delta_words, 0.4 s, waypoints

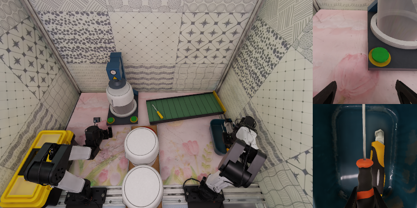R 440 815 381, 7 96 28, 100 -6 -4, 24. L -340 833 473, -8 49 87, 100 0 9, 92. Camera 889, 1 77 63, 100 -1 0

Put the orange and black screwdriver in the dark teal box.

R left 9 down 38 near 7 tipnear 2 tipleft 4 close 24 L right 0
